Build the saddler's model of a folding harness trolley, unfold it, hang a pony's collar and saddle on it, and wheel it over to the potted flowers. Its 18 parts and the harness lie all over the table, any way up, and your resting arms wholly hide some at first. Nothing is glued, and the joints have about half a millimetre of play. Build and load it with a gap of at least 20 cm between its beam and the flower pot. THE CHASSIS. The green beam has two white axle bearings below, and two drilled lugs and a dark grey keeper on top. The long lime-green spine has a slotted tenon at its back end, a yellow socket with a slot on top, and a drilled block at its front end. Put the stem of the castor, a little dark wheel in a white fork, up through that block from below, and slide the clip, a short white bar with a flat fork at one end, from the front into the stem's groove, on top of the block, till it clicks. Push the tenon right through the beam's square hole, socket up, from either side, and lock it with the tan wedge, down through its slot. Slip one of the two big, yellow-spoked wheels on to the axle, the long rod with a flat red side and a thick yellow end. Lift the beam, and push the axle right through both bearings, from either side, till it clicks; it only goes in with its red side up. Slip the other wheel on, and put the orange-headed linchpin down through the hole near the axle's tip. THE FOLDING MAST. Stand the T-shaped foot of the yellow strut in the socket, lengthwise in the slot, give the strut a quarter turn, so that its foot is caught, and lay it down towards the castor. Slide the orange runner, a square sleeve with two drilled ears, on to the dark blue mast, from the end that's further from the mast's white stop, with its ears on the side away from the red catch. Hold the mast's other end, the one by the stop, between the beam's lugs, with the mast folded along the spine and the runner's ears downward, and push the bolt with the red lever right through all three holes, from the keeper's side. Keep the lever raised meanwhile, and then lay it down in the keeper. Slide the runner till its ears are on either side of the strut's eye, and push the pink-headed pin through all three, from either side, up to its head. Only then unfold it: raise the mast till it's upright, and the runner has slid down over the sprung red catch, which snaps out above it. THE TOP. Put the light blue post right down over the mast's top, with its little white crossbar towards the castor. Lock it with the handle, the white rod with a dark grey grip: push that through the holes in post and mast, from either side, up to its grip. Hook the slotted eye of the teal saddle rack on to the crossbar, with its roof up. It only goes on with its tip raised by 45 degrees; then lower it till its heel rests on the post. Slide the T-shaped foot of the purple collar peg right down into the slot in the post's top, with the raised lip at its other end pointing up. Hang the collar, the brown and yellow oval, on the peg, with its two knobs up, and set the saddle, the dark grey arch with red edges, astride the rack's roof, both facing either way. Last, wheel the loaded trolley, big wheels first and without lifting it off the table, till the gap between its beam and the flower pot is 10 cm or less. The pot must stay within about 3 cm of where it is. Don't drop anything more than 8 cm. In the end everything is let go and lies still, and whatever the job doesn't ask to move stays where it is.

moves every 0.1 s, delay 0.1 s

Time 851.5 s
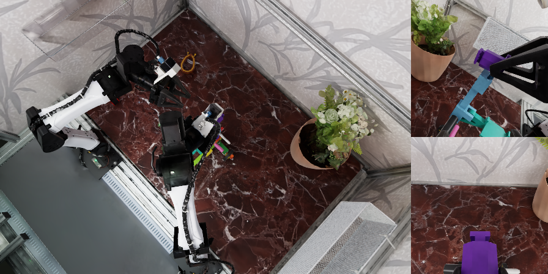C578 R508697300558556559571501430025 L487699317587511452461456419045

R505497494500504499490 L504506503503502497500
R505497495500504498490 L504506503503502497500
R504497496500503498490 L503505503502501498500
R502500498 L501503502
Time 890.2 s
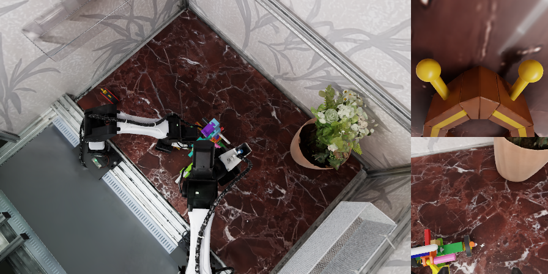C578 R526718274558571539553503416046 L456792305473596507474500403067

R515516472501505514500 L503483500
R511518475503504514500 L504481500
R509519479504503513500 L506480500
R506516486506502512500 L505478502503500494490
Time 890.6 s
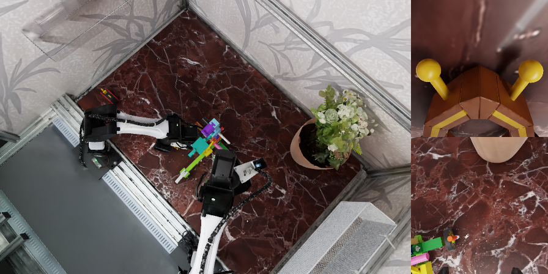C578 R534726264552580530544506410046 L455791305471595507474499403067

R503514492507501511500 L504476504507500491490
R499507498507499507500 L501469508511500486490
R497499503507498504500 L498466512515499483490
R495492506507497501500 L500462513517497480490
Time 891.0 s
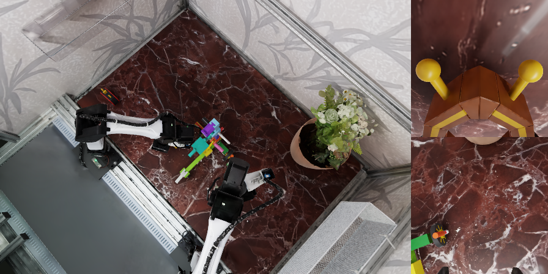C578 R537733259545585528538510408046 L453786306477597512473506404067

R495489505507497500500 L504459514518495478490
R496490503506498500500 L508458512518494477490
R496491503505498500500 L510457510518494477490
R497492502504498500500 L512456508517493476490
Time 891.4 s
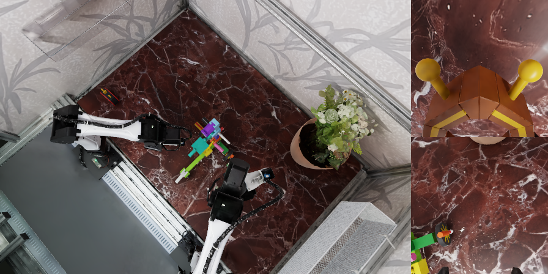C578 R536732260544584531539513409046 L452775308495596526477525406067

R498495502 L513454507516492475490
R499498501 L514453505514491474490
L514452504513490473490
L517451502512490472490
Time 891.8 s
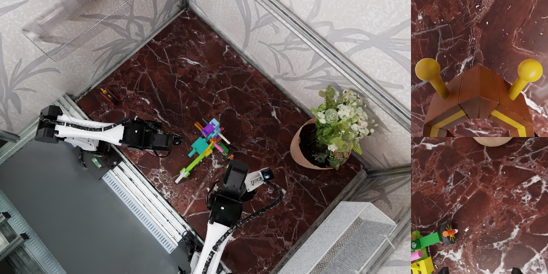C578 R536731261544583534540516410046 L454764308514591539488541409067

L519448500511489471490
L523446498509489469490
L526442497508489467490
L527441496506488466490
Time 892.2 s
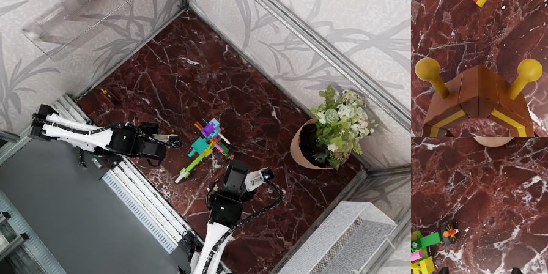C578 R536731261543583534540516410046 L457754305529583548501550413067

L528439495505488465490
L530439493503488464490
L530439492502488464490
L531440490501488464490
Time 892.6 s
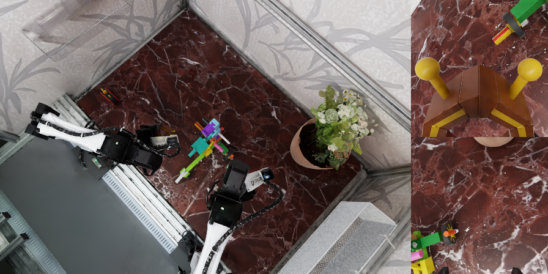C578 R536731261544583534540516410046 L463743302545571554519551416067

L532441489500488464490
L533444487499487464490
L533445487498487464490
L534444486497488464490
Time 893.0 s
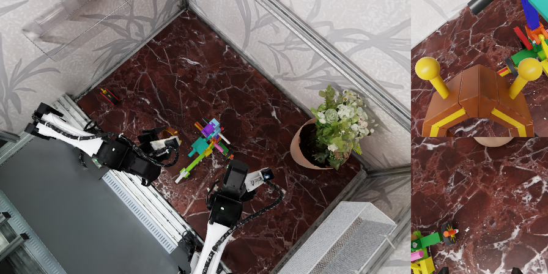C578 R536731261544583534540516410046 L470732297557558558537545419067

L534444485496488464490
L534445484494488463490
L534447484493488463490
L533451485492489464490
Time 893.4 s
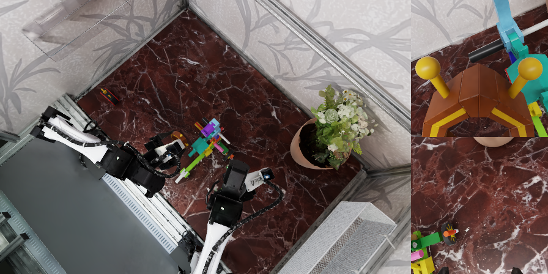C578 R536731261544583534540516410046 L480722291566544561553531421067

L530454487492489466490
L523459490493491471490
L520462493493492473490
L517465495493492474490
